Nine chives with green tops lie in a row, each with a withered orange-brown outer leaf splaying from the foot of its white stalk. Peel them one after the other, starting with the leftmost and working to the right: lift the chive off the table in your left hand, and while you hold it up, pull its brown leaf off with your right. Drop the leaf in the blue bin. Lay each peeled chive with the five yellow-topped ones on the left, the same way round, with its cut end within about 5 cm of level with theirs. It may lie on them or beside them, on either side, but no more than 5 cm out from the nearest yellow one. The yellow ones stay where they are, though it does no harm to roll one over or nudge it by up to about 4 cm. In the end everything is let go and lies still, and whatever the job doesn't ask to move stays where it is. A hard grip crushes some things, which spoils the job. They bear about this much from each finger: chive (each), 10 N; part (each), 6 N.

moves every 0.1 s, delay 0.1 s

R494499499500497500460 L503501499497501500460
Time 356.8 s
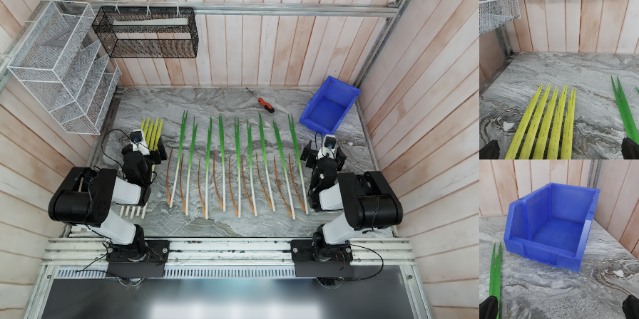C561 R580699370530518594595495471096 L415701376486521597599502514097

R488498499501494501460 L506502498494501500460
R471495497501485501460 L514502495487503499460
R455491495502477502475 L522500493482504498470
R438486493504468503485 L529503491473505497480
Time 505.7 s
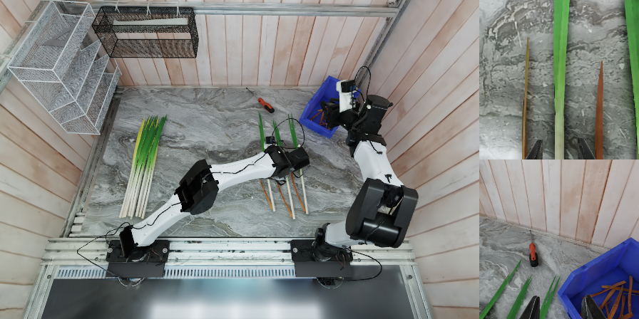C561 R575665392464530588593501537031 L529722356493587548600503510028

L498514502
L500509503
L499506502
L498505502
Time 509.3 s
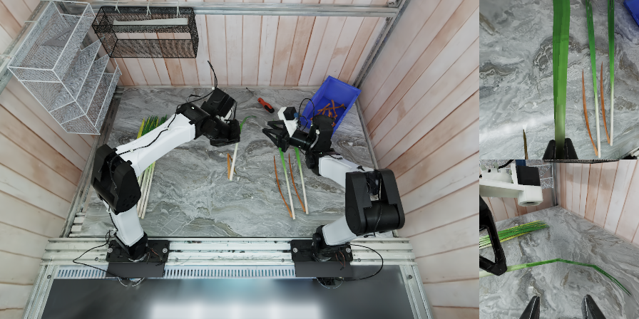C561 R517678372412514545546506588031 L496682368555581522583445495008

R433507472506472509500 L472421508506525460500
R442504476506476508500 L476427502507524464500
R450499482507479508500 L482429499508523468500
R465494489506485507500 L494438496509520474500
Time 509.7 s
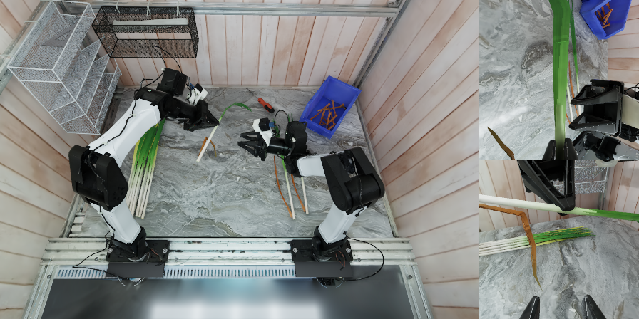C561 R497684363403507521522505597031 L480668374579560513561421490008

R475494493505489506500 L502453494508517480500
R486496496502493504500 L508467491507513487500
R492497499501495502500 L510473492507509491500
R495499501500497501500 L510473495508506493500
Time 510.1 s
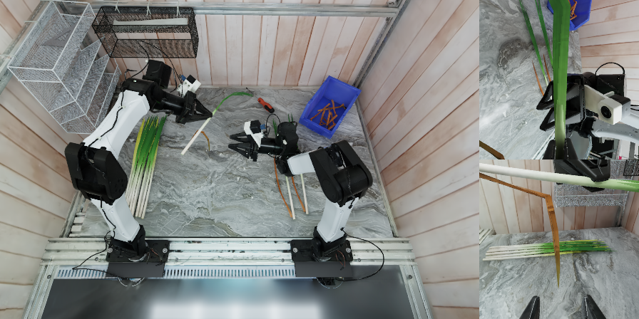C561 R492682361401502514514501599031 L479663373587550504550414485008

R495501501 L509474498509505494500
R495502501 L509475499509504494500
R496502501 L508475499509504494500
R496502501 L507477500508503495500
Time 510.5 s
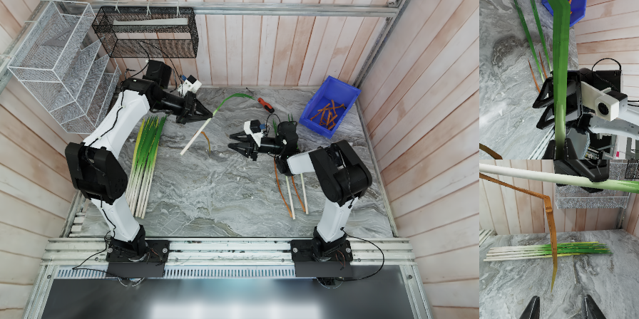C561 R492682362401502513513500599031 L480661373588547503547413483008

R497502500 L505481500507502497500
R498501500 L503487500506501498500
L502493499503501499500
L502496498
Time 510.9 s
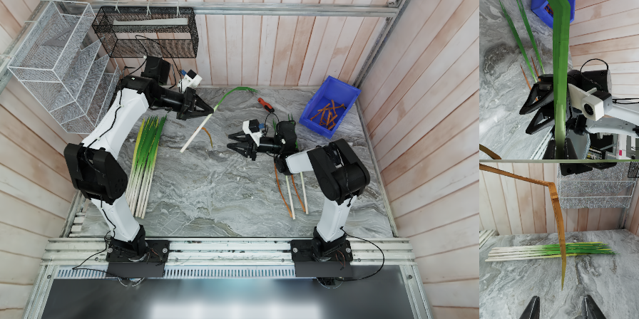C561 R491682362401502512512502599031 L481657374590544504544413478008

L501496497
L501497498
L500497498
hold
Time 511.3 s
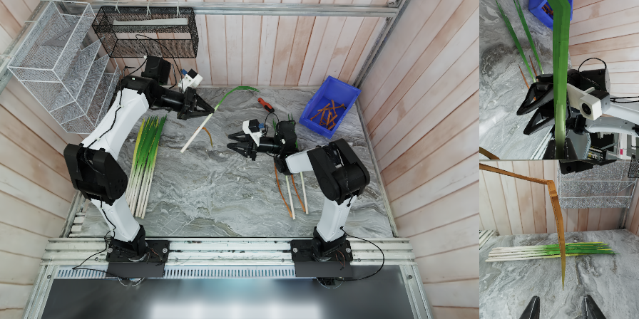C561 R491682362401502512512502599031 L481656373590544504544413477008

hold
hold
hold
hold
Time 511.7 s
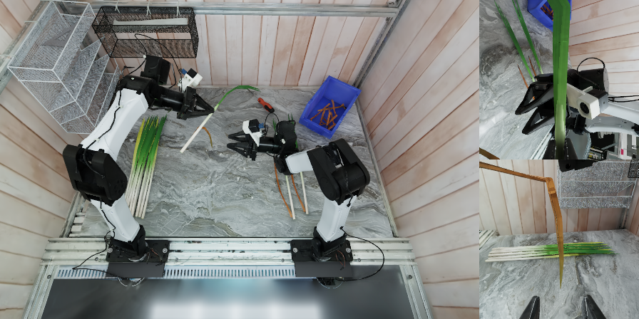C561 R491682362401502512512502599031 L481656373590544504543413477008

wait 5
R493501501
R487500501
R470500502
R457500505
R452501508
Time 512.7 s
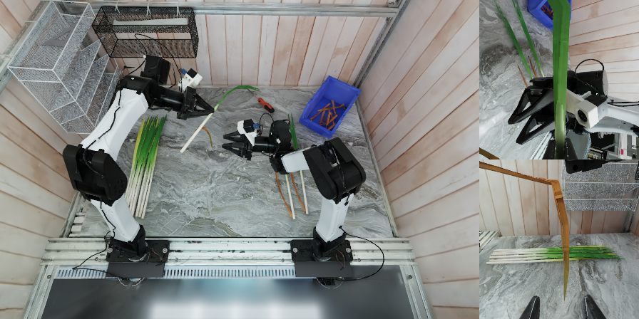C561 R483681361400501508508500600031 L481656373590544504543413477008

R454503510497504499500
R469505511497505498500
R480505511497505498500
R492505509497505498500
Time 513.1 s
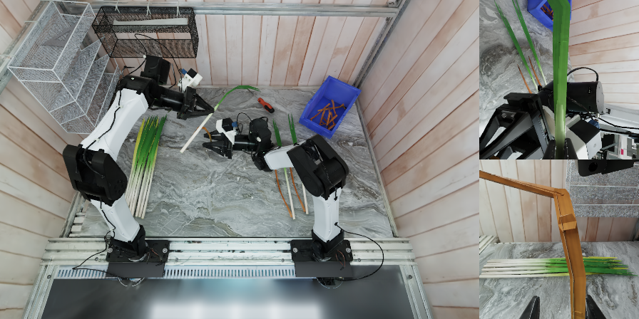C561 R469681362400501507507500600031 L481656373590544504543413477008

R498504508498504499500
R500503505498503499500
R500503504498503499500
R500502504499503499500
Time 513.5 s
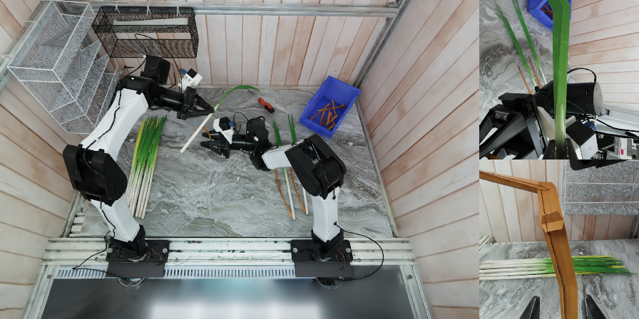C561 R469682363400501509509501600031 L481656373590544504543413477008

R500502503
R500501502
hold
hold
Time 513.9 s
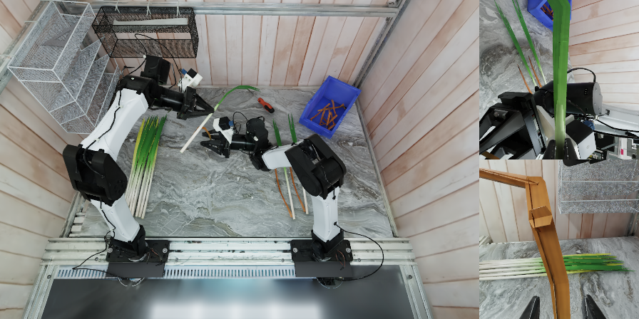C561 R469683364401502512512502599031 L481656373590544504543413477008

hold
hold
hold
R500498499500499501475
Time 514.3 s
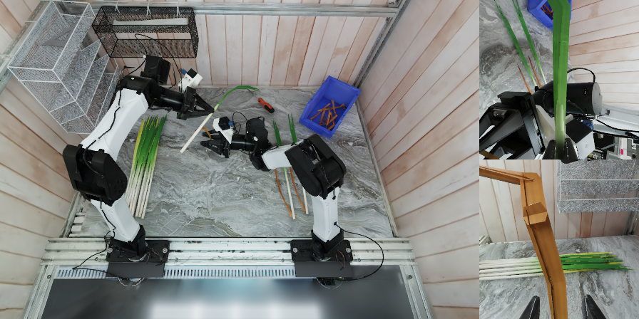C561 R469683364401503512512502599031 L481656373590544504543413477008

R500499499500499501475
R500498499500499501489
hold
hold
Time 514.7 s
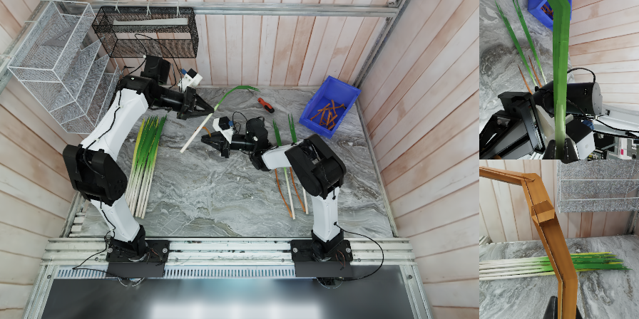C561 R469683364401503512512502599004 L481656373590544504544413477008

hold
R501498502501501500500
R502498504501503500500
R506497509501506500500
R509496514501510500500
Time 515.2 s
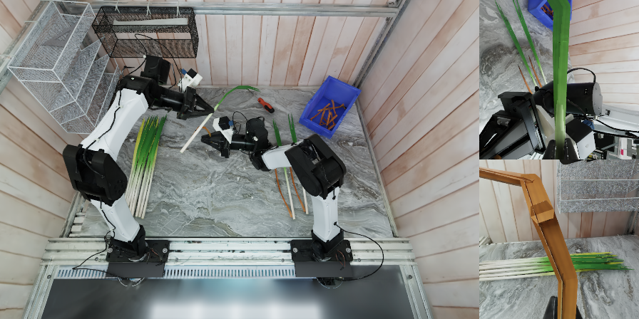C561 R469683365401502512512503599004 L481656373590544504544413477008

R516493521501515500500 L497501499
R521490527501520500500 L494500497
R530484532501526500500 L485501495501499502500
R538479538501531500500 L477503492501499504500
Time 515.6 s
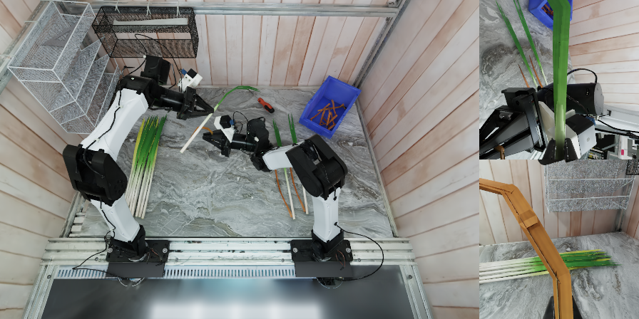C561 R471682369403503525525502597004 L481656373589545504544413477008

R547475540501535500500 L466505492503496509500
R554472541500537500500 L457506493505494514500
R565471543499538499500 L449509493507492521500
R574472545497538498500 L444513493508490525500
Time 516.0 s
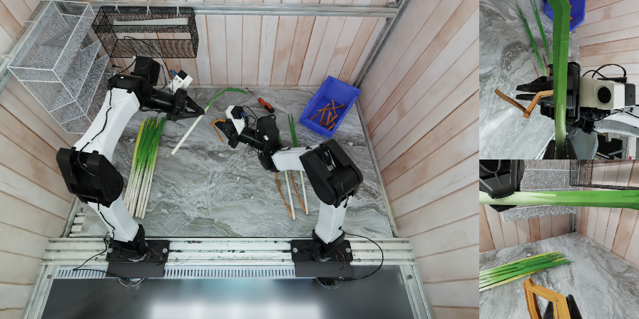C561 R485673380416501555555501584004 L470658372584554510554419478008

R583474545495535497500 L438516495508489530500
R585478542494532496500 L433518496509488533500
R586482540492529495500 L430522497508487535500
R583481538492527495500 L428524497508486536500
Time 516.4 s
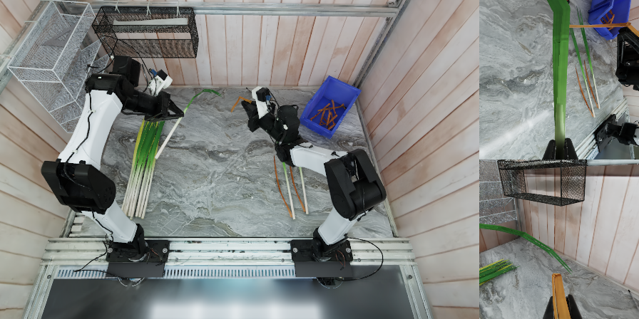C561 R511664394439505579579501561004 L452661372563573526577440479008

R582478537493525496500 L427525498508486537500
R582476535494523496500 L426525499508486537500
R583479534494522496500 L424527501510486537500
R583482533493522496500 L423529502510486536500
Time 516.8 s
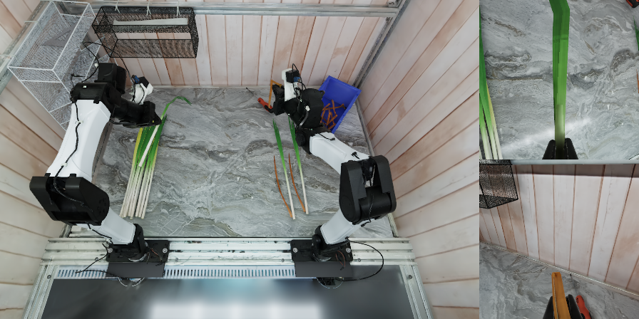C561 R538657407462511592592502538004 L432669370532587537595470488008

R581487532492521497500 L430539498510489530500
R581495534490521497500 L437547496510491525500
R581507536488521497500 L453556489508495517500
R583514536486521497500 L466559486508498512500
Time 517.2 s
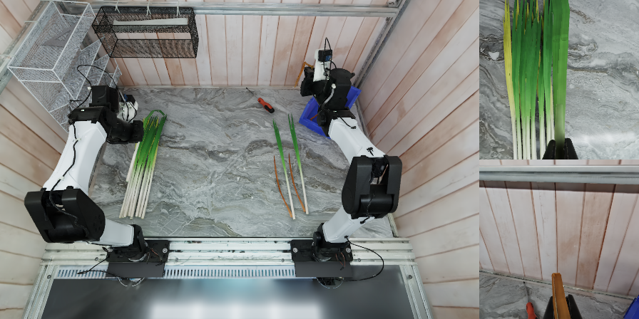C561 R564650418483516597599502517004 L414687364507591541600493498008

R580514533487520498500 L479555485509500508500
R577512530488519498500 L486552485510500506500
R568510525489517498500 L489543490510500505500
R560509522490515498500 L490538494510500504500
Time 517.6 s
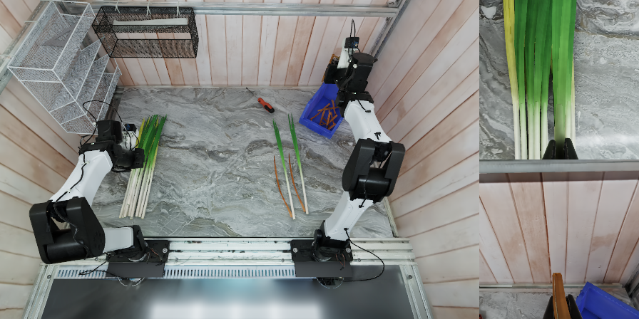C561 R589652429503525597600503496004 L411708353505591541600496498008

R549509516491512498500 L490530501509500504500
R541509512492510499500 L491525504508500504500
R530509507493508499500 L493516508508500503500
R523507504495506499500 L493512508506500503500
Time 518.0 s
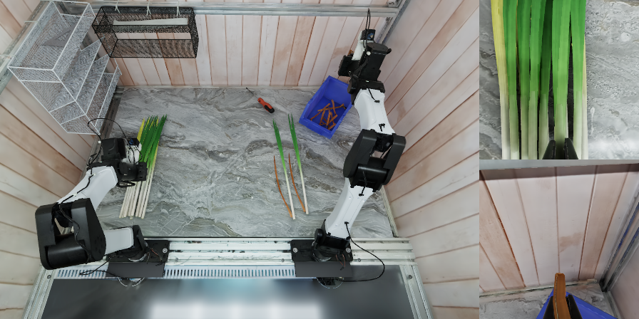C561 R602653435513531594599502486004 L410718351503589545600497497008

R515506501496504499500 L494508507504500502500
R510504500497503499500 L494505505503500502500
R509502499498503499500 L495504503
R509501499499502498500 L495505501
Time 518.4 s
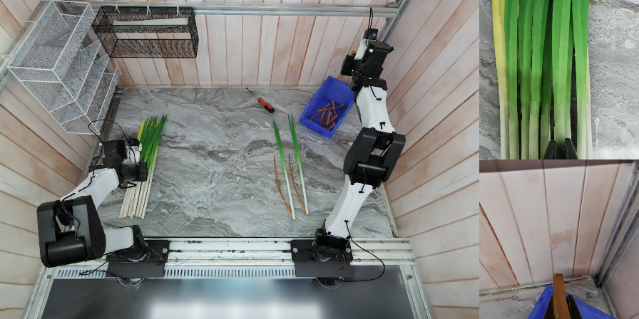C561 R604654435514534593599502484004 L409718352503588548600498497008

R508500499 L496505499
R508500499 L496506499
R507500500 L497505499
R505500500 L498503500
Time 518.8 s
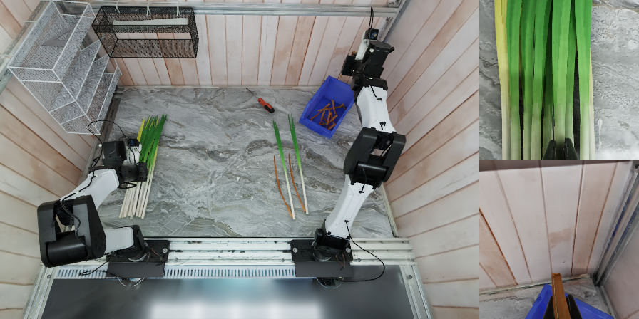C561 R605655435516534593599501483004 L409719352502588548600499497008

R502500500 L498501500
hold
hold
hold
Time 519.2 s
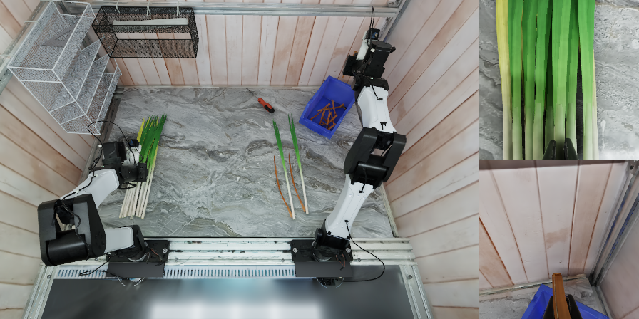C561 R606654435516534593598500483004 L408720352502587549600499497008

hold
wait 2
R500509500497501501500 L500500499499500500514
R500518500494501502500 L500500500499500500514
R500541499486502503500 L500500500500500500508
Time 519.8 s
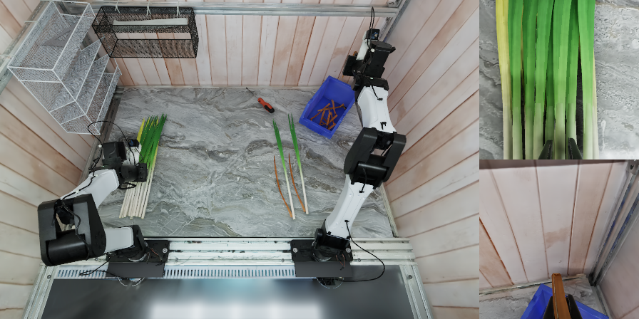C561 R606656435517535592598500482004 L408720352502587549600499497021

R499561499480503505500
R499575497475504506500 L501492500
R498583495471505506500 L501486500
R494576489472505506500 L514471500
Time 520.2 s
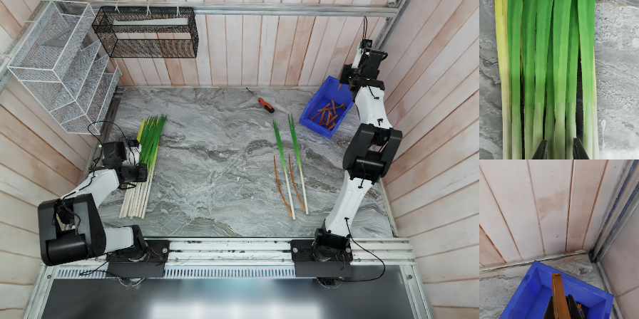C561 R608676435518555582598499479004 L409720351502588547600499497021

R489566484474504506500 L526455503503500500500
R482543475480503505500 L551455503505499500507
R478523471485502504500 L568467498505497499507
R480509474490502503500 L576484493503494498500
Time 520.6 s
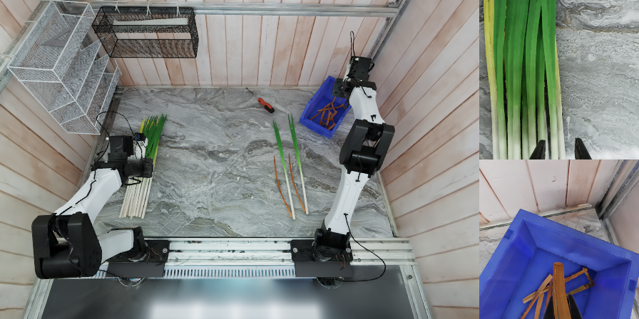C561 R605693431517572567597499476004 L424708352505585552599500489027

R483502475493502503500 L573490493503489498500
R489489482498502502528 L569489499506486498500
R493483487501502502528 L570487504508485498500
R494478488503500501514 L571488506510485497500
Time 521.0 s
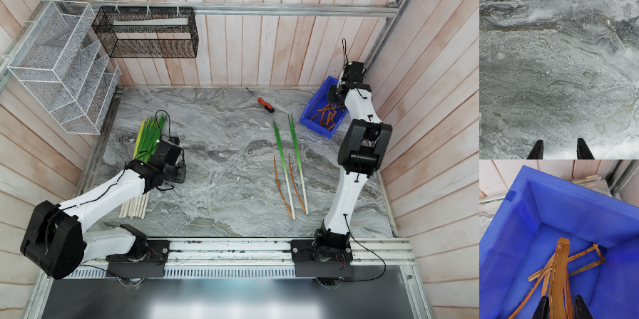C561 R602697426516577562597499476031 L452708347507586551599501486027

R492478486505498501500 L572488507511485497500
R489469479509493501500 L573488507511486496500
R486457475515488501500 L575488508511487496500
R483441471522483501500 L575489506511488496500
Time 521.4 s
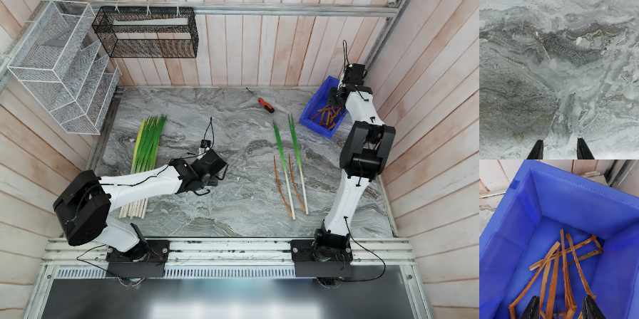C561 R599695419514576563598500479031 L480708347506582557600500491027

R482430470527480500500 L574491504510489497500
R481427471530478500500 L573494501510490499500
R478429472530476500500 L572495501509491500500
R477440475526477500500 L571497500509492500500
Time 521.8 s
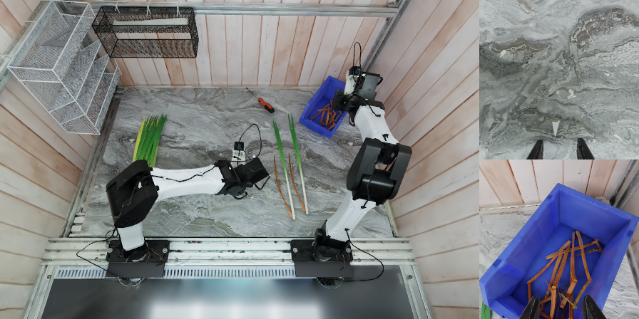C561 R596677408502559580600503496031 L509708346507577563600496495027

R477449477523479500500 L570499499508493501500
R480463483517483500500 L567503498508493502500
R482472487513487500500 L564507497508494503500
R486481492509490500500 L547516497506495505500
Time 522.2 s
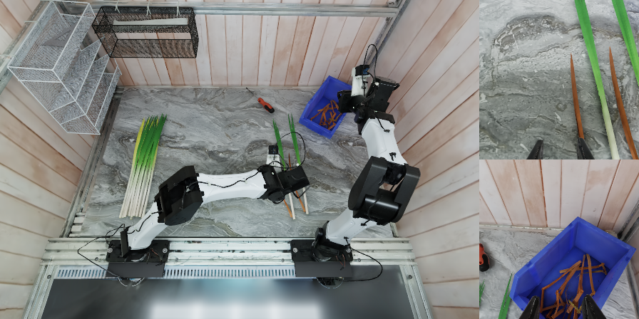C561 R592666403490545589599501510031 L538710346508573568600491497027

R489488493506493500500 L532523497505495507500
R491491494504495501500 L510522498504496508500
R493492494504496501500 L500517499503496507500
R493492494503497501500 L491508498503497507500
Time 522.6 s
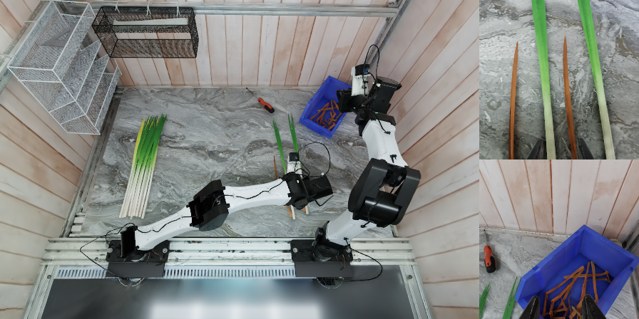C561 R591665403487543589599501514031 L549719345505572569600494499027

R494492494503497501500 L494498499503497504500
R495492495503498500500 L494495499503498503500
R497494497 L495496499503498503500
R498498499 L494498499503499503500
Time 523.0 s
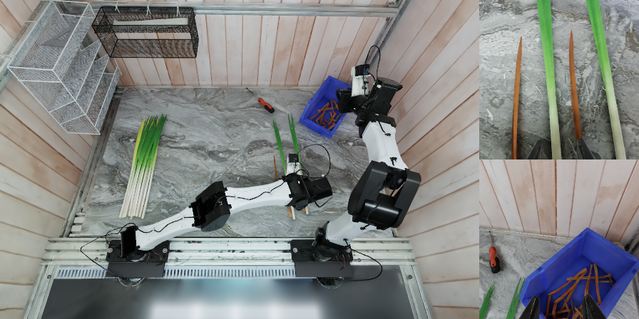C561 R590662402485540590599501516031 L549719345504572569600494500027

L495498499503499503500
R500502500 L496499498503499503500
L497499498502499502500
L498500498
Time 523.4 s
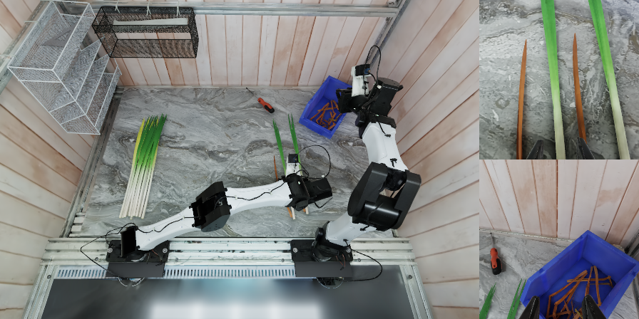C561 R590662402485540591599501516031 L548719345502570571600496501027

hold
hold
hold
hold
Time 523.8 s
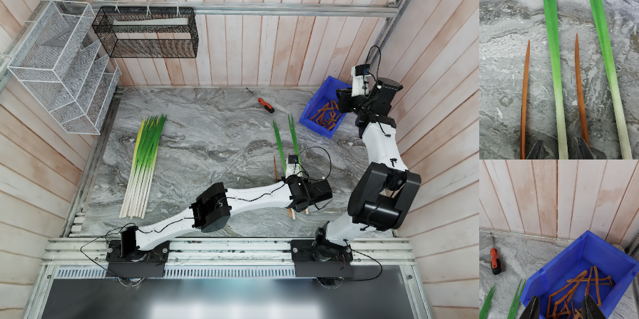C561 R590662402485540591599501516031 L548719345501570572600497501027

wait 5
L499500504500501499494
L498501508501502498494
L497508507501503499500
L500503506501503497500
L502497506500502496500
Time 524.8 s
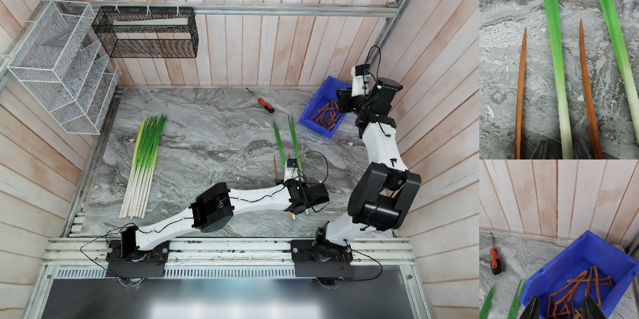C561 R590662402485540591599501516031 L547724345502569573600498499022

L501502506499501497500
L500504505499501497500
L499505504498501498500
L498505502497501499500
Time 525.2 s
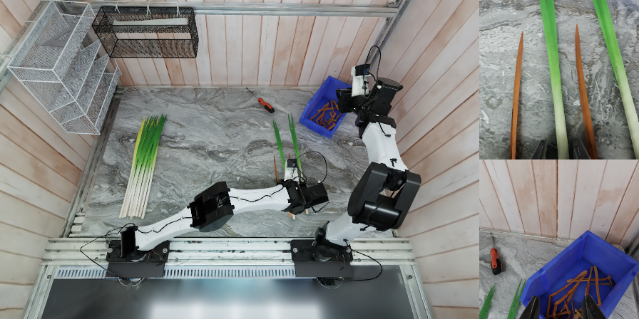C561 R590662402485540591599501516031 L548724346504566575600495499022

L497505501496501500500
L497505501496501500500
L497505501496501500500
L497505501496501500500
L497505501496501500500
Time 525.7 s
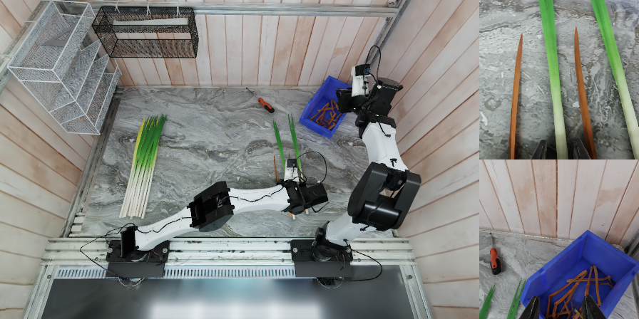C561 R590662402485540591599501516031 L548724346504566575600495499022

L497505500496501500500
L497505500496500500500
L497505500497500501500
L497505499
